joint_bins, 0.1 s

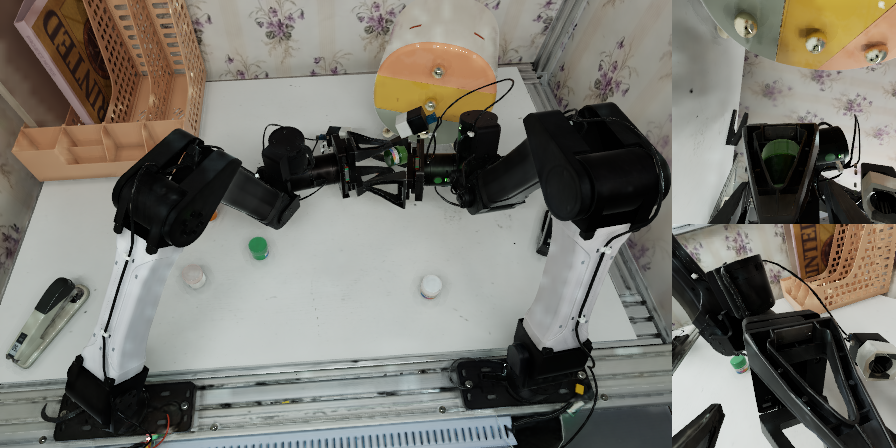R joints 5 113 43 49 -72 -6, 358 -103 120, 19 98 -11, 95 -21 -23, 87. L joints -37 138 73 68 45 -106, 380 -129 120, 14 -99 3, 23 7 97, 51. Camera -122 -8 718, 53 -3 -85, -7 -100 -1

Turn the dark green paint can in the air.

128 128 128 128 128 128 254 128 128 128 128 128 128 145
